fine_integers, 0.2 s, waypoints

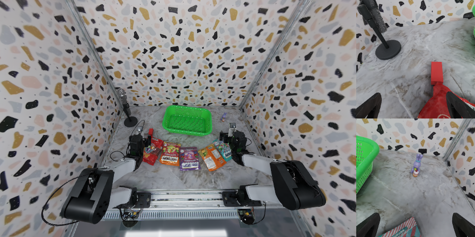R 380 -314 122, 91 -19 -37, -12 -97 21, 94. L 358 301 109, 89 17 -41, 11 -98 -16, 87. Camera -57 64 791, 64 -2 -77, -1 -100 2
37957,-31380,12211,24123,289,16033,9409,35758,30102,10852,-24878,-112,-15739,8672

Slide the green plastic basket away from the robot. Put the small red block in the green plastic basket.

38544,-30098,15023,25836,-340,13931,9409,37071,29289,10370,-26317,69,-14319,8136
